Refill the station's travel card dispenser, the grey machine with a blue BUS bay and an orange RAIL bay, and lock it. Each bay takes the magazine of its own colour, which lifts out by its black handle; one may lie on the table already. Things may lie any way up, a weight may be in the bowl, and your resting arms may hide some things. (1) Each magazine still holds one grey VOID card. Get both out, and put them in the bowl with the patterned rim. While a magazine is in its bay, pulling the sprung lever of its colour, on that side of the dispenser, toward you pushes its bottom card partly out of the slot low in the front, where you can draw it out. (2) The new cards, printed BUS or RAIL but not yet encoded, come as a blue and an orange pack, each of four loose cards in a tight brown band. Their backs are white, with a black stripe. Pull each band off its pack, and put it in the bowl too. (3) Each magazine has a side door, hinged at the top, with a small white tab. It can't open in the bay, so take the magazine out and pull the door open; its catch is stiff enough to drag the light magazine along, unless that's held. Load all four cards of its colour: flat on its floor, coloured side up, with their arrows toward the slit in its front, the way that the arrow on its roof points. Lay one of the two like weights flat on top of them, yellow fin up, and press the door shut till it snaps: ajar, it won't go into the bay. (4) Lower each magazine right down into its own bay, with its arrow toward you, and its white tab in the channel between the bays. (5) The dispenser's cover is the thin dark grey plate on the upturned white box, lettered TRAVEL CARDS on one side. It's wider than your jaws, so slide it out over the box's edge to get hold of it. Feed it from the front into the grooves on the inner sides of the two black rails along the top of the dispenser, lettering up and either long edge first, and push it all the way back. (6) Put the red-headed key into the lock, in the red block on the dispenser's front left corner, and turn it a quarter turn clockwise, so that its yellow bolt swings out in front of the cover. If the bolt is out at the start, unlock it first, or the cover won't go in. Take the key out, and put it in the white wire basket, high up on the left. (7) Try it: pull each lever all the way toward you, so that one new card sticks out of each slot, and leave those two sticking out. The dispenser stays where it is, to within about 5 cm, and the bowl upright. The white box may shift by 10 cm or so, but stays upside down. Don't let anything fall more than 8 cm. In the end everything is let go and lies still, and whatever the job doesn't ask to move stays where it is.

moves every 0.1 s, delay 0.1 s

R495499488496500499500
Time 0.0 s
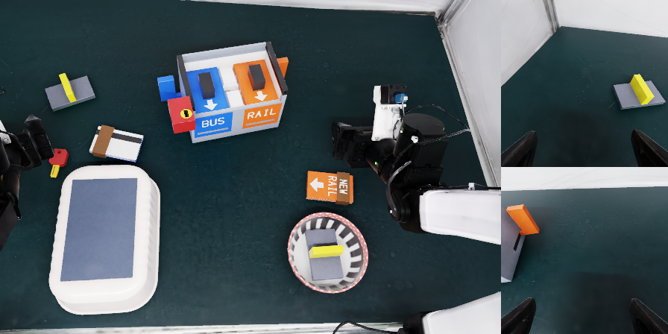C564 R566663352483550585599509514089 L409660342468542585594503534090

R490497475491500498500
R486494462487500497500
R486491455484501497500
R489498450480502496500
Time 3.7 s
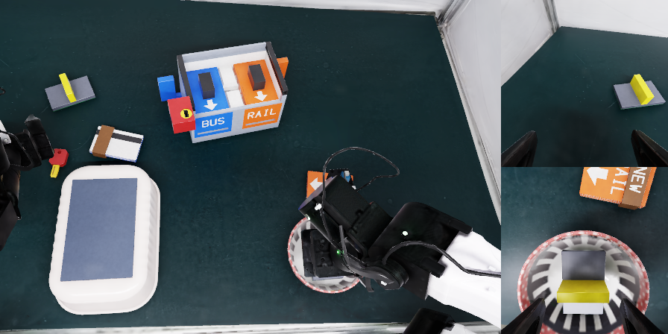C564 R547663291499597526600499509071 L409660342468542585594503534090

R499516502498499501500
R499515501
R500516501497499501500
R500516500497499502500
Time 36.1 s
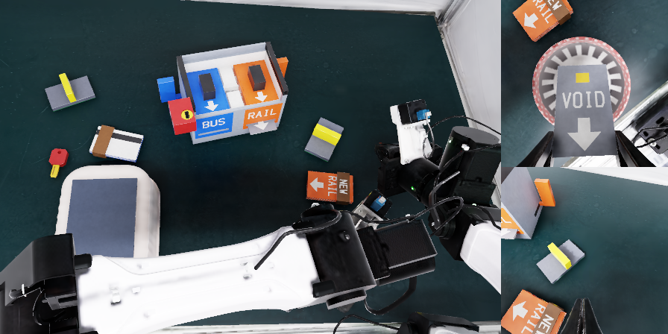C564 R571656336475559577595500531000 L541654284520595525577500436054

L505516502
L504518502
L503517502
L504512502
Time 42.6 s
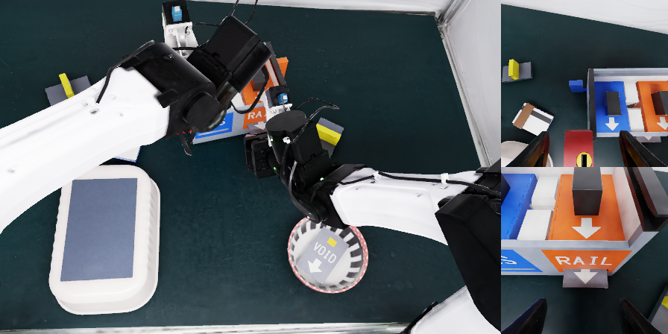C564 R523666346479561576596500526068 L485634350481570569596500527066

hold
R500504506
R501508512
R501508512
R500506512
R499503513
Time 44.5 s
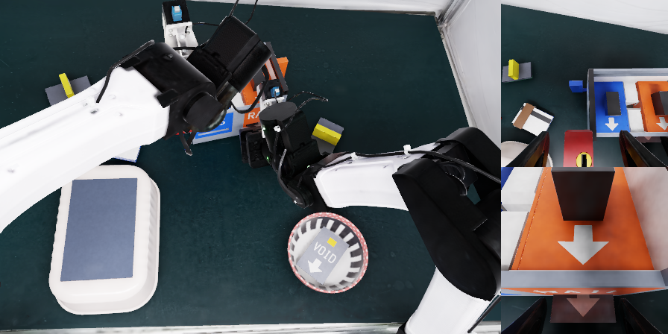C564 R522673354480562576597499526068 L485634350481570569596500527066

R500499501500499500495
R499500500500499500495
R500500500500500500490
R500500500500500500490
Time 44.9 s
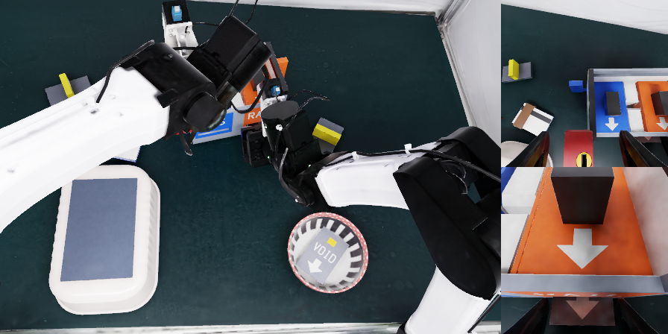C564 R522672354479562576596500527061 L485634350481570569596500527066

R500500500500500500490
R500500500500500500490
R501500500500501500490
R501500500500501500495
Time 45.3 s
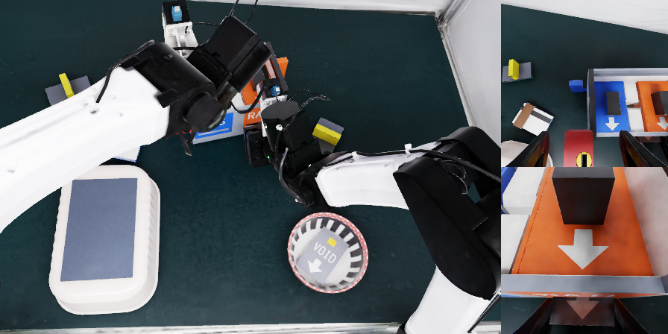C564 R522672354479562576596500527053 L485634350481570569596500527066

R501500500500501500495
R501500500500500500495
R500500500500500500505
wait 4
R502501489
R504501477
R507501466
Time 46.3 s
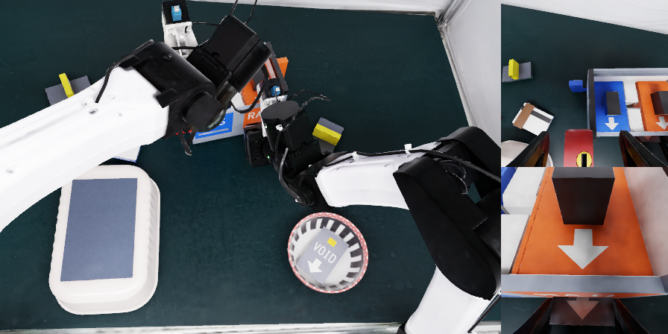C564 R522672353479561576596500527053 L485634349481570569596500527066

R510501457
R511500455
R511500456
R511487460497499498500
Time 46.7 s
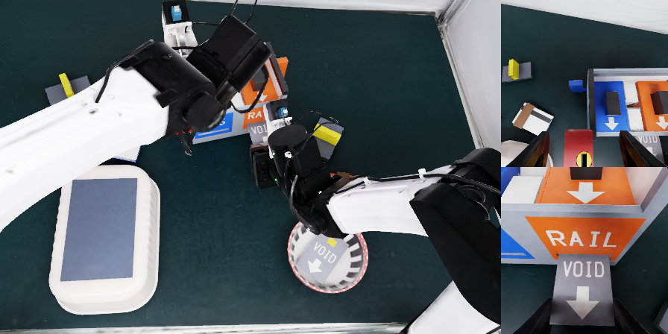C564 R525673341478562576596499528053 L485634349481570569596500527066

R510474464495496497500
R512464467493494495500
R514465464490492493500
R519473452485489490500
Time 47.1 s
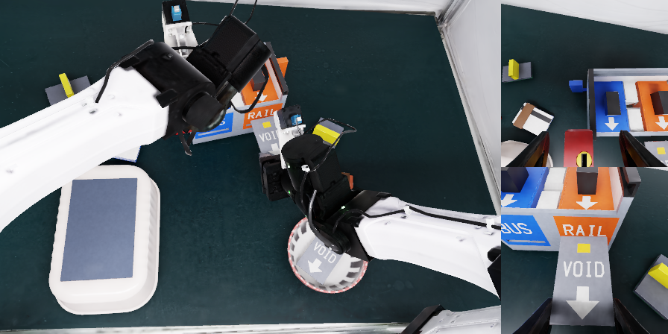C564 R528660333476562575595500531053 L485634349481570569596500527066

R523475444482487489500
R525482441482487489500
R525490441483488489500
R528500438482488489500
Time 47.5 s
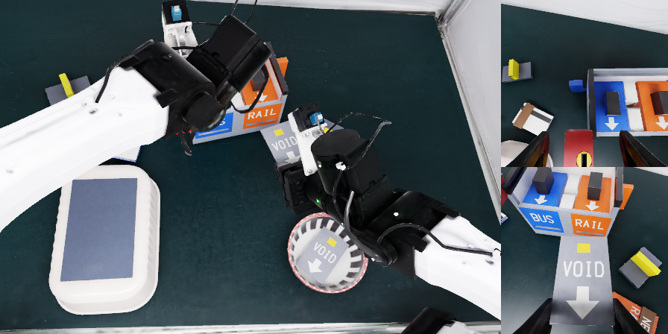C564 R533647321471569566591498541053 L485634349481570569596500527066

R531503434482488489500
R532503431483488491500
R532504431484488492500
R530510435485489493500
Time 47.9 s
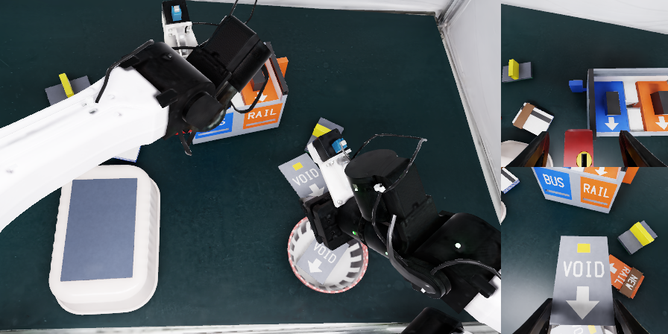C564 R542645304470577556586497550053 L485634349481570569596500527066

R528514439485490493500
R524517448486492494500
R522518454487493494500
R515517466490494495500
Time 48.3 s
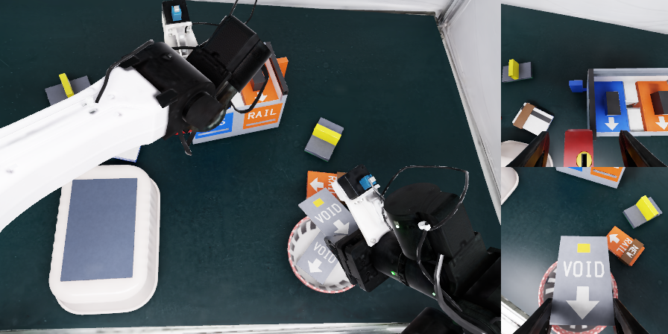C564 R549645292468581549582498557053 L485634349481570569596500527066

R511516476492496495500
R507513484493497496500
R505512488494498497500
R504511489495498498500
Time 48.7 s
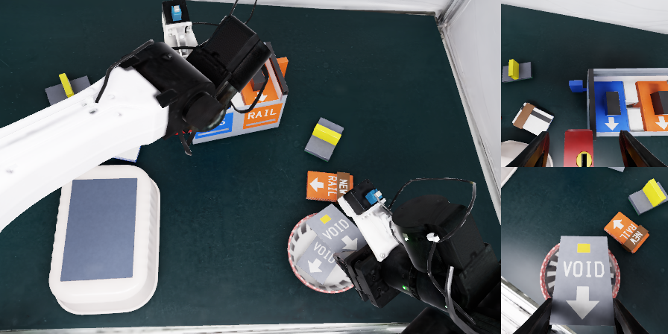C564 R551646288470584545581498558053 L485634349481570569596500527066

R504510490496498498500
R503508491497498498500
R502505494
R501502497
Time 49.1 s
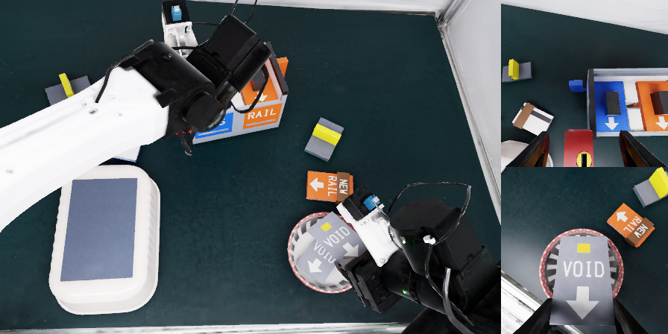C564 R552648286471586542581499559053 L485634349481570569596500527066

hold
hold
hold
hold
R499510501
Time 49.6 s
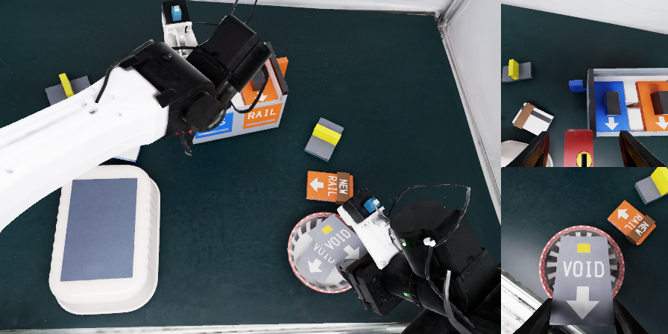C564 R552649286471586542580499559053 L485634349481570569596500527066

R498520501
R498518501
R496514504
R494509508504501503500
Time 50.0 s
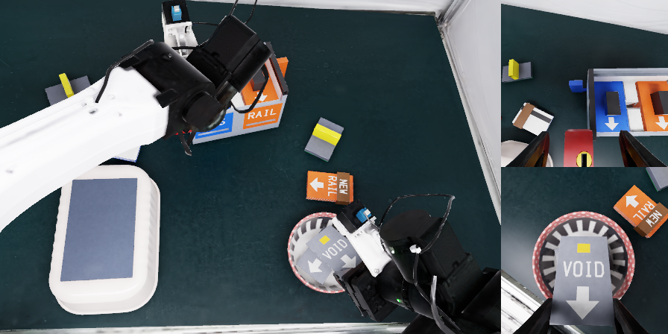C564 R553656284472588539579498561053 L485634349481570569596500527066

R495511508503502503500
R495510507503502503500
R495504507503502504500
R495502507504502503500
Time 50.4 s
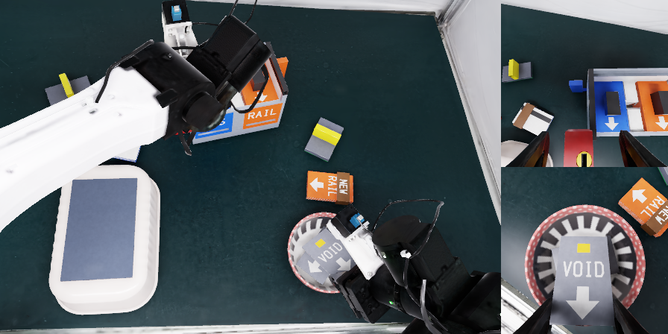C564 R552661284472588538579499561053 L485634349481570569596500527066

R496502507503502503500
R496504507503502503500
R497505507502502503500
R497504507503502502500
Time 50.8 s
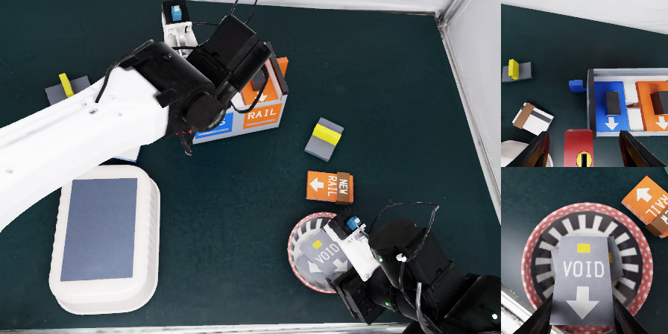C564 R552663284471588539579499561053 L485634349481570569596500527066

R497501507503502502500
R497498507503502502500
R497496507503502502500
R498496506503502502500
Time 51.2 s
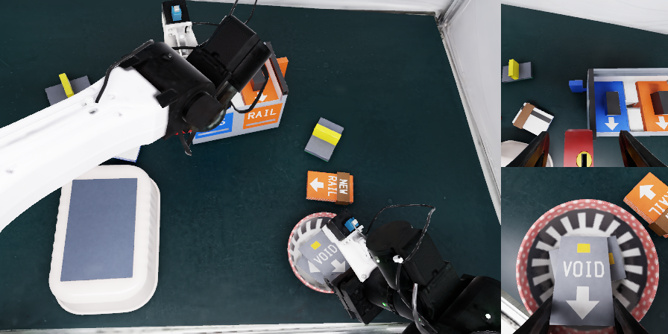C564 R552664284471587539579499561053 L485634349481570569596500527066

R498496505502502502514
R498496505502502502512
R498497504502502502508
R499498503
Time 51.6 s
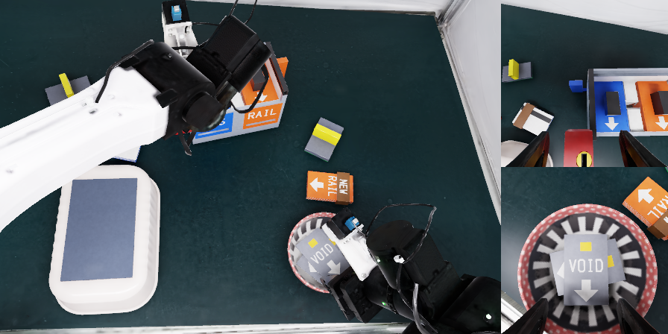C564 R551664285470586540579499561065 L485634349481570569596500527066

R500499502
hold
hold
hold
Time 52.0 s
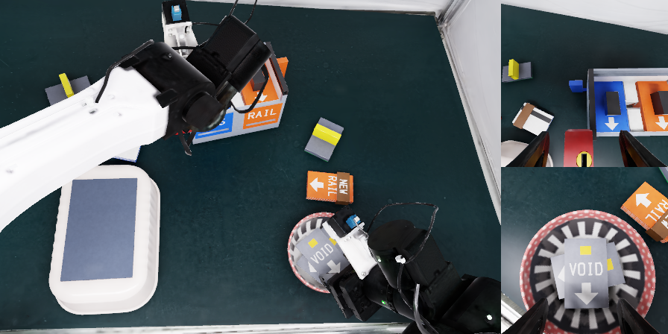C564 R551663285469586541580500560065 L485634349481570569596500527066

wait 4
R504490496 L505499506
R507480491 L511497511499500500500
R508464490 L516501516498500500500
R507452491 L518515517495500501500
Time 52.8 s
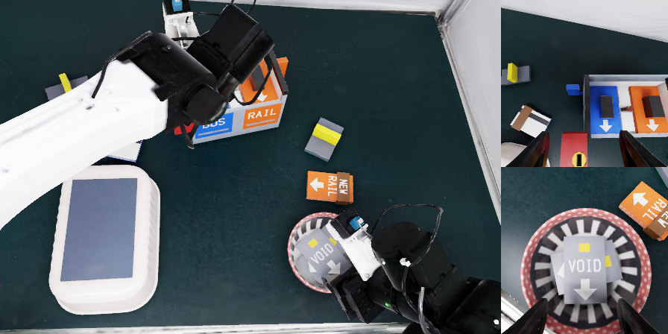C564 R552659284469585543580500560065 L488627353484568572596495527066

R501461503501494502500 L515532513492500504500
R496478512502488505500 L513538511492500504500
R489495520503481508500 L510537510493500504495
R477496525507472513500 L509534510495499502495
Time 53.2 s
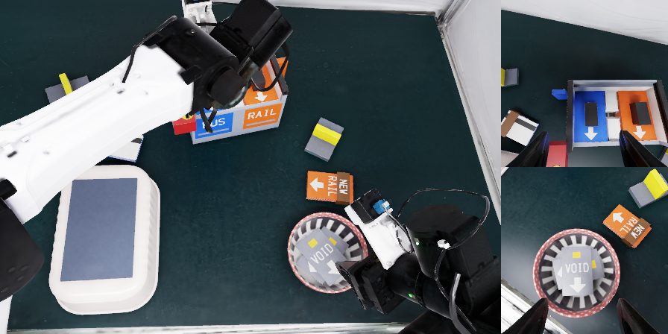C564 R554650289467583545581501558065 L493633357483571569597498526064

R468496529511466516500 L508532510496499502490
R464494531514464518500 L507531509496499501490
R463490533517464520495 L507531509497499501490
R464487535519466521495 L507530510497499501490
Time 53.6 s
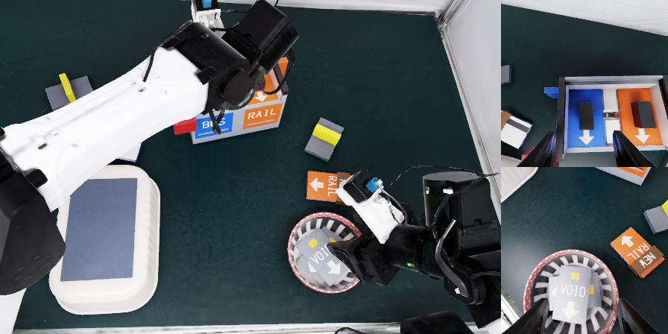C564 R548653298447576537564508576063 L495638358483572567597499526051

R466486536519467522490 L506525509498499500491
R468485536520468522490 L504521508498499500495
R469482537521469523490 L502517505
R470477540522470523490 L502516505
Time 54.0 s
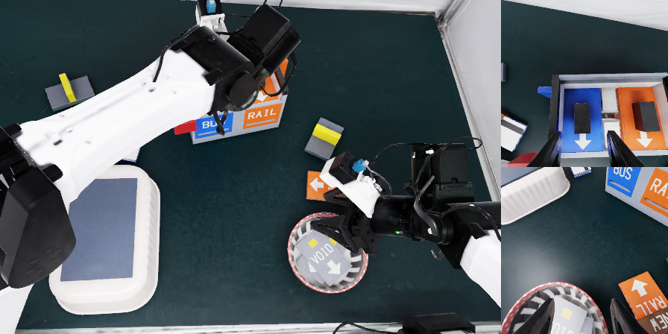C564 R541657308426563524541513590050 L496640359483573566597499526042

R473472537523473522490 L502516505
R477475531520477521490 L502516505
R484479517515484516490 L501515504
R490483507510489512494 L500510502
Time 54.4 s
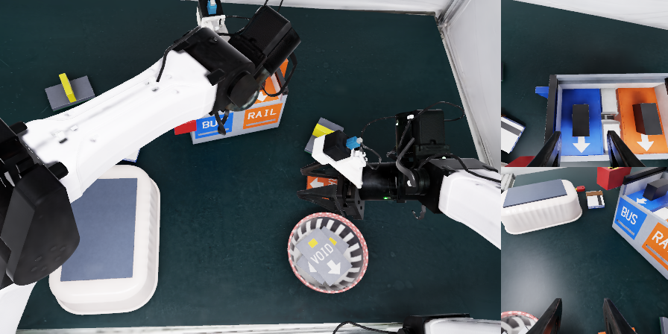C564 R534654319413547516520504598035 L496643360482573565596500526042

R494485501506493508500 L500503501
R495487501503495507500
R496489501501496506500
R497490500500497506500
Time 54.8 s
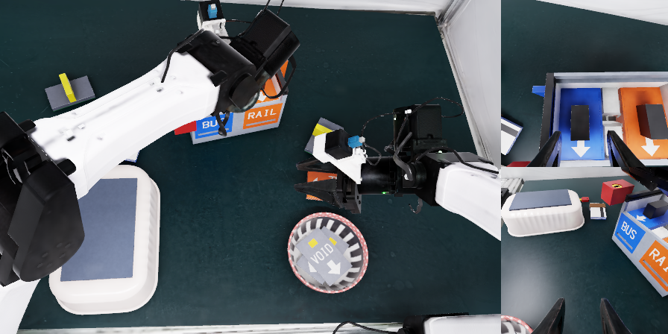C564 R533652320410542515515498599033 L497644361482574565596500527042

R497493499499498505500
R498496497498499503500
R499499497
hold
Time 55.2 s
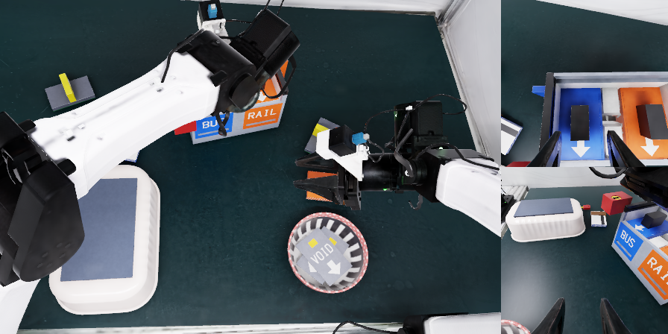C564 R533650319409539513514499599033 L497644361482574565596500527042

hold
hold
hold
hold
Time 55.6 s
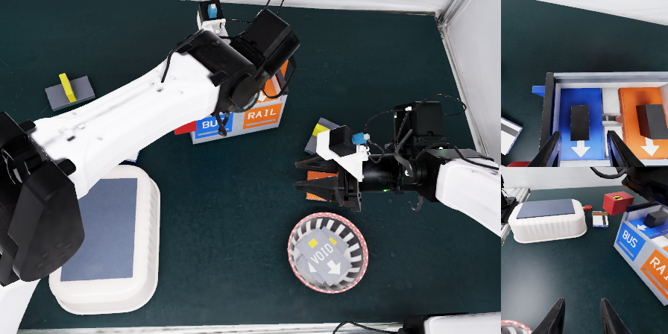C564 R533650319409539513514500599033 L497644361482574565596500527042

L499506502
L499513504
L498519506
L497524506
L498524505
L499523504
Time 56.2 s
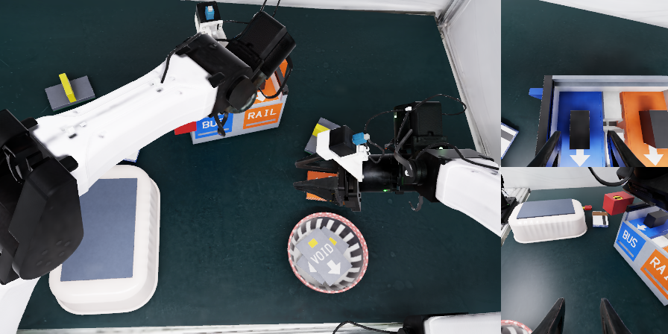C564 R533650319409539513514500599033 L496647363482573566596498528042

L499521503
L499520502
L499520502
L499518501498501502500
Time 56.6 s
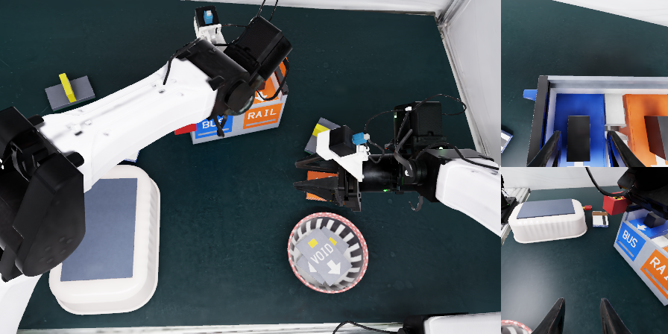C564 R533650319409539513514500599033 L496650364483573566596497528042

L499516500498501503500
L499514499498501503500
L499512499498501503500
L498511499498501502500
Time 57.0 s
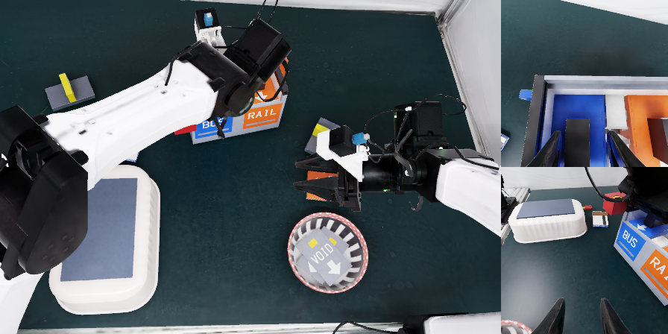C564 R533650319409539513514500599033 L496651364482573566596497528042

L497511498498501502488
L496510498499501502488
L496507498499501502485
L497502499500501501491
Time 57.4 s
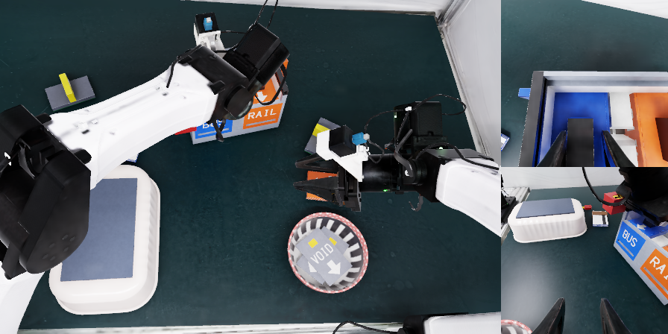C564 R533650319409539513514500599033 L495654363481573565596499528027

L498498500500501500473
L500497500500501500477
L501497499500501500478
L501497499500501500478
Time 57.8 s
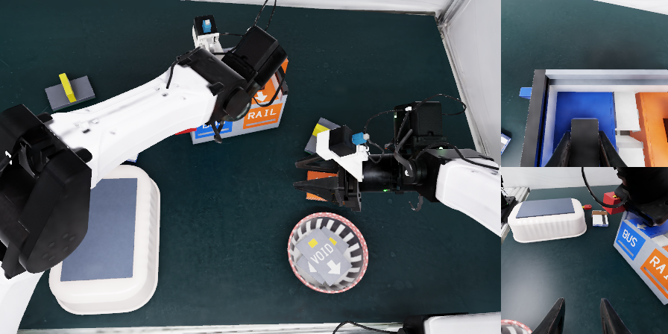C564 R533650319409539513514500599033 L494655364481573565596500528022

L501497499500501500478
L501497499
L501497499
L501497499
L500497499
L500497499
L500497499
L500497499
L501498499
L501498499
L500498500
L500498500
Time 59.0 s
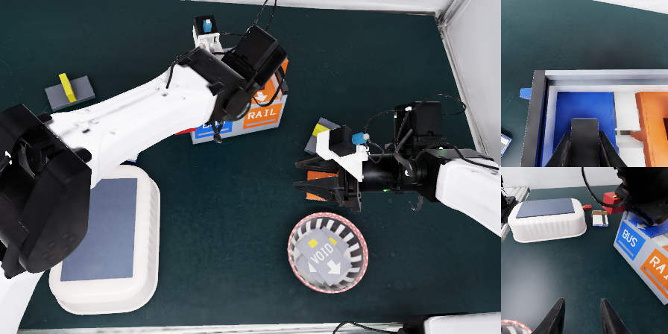C564 R533650319409539513514500599033 L494655364481573565596501527022

L500498500
L501498499
L500498500
L500498500
hold
L500498500
L500498500
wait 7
L500492500
L500487500
L499481500
L499475500
